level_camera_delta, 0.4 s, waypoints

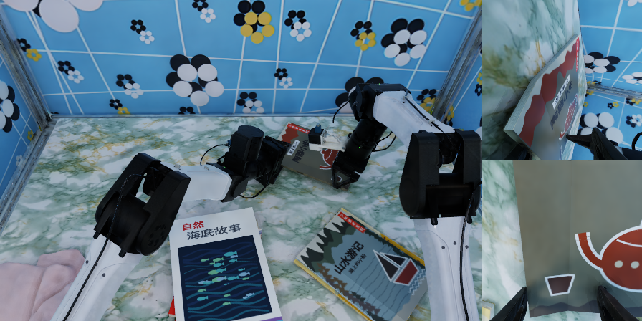R 253 694 601, -19 98 1, 46 8 88, 69. L 110 681 655, 64 39 66, 27 -92 29, 58. Camera 716, 0 73 68, 100 0 0

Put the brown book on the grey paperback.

R503520489495502501496 L513507509497500502501
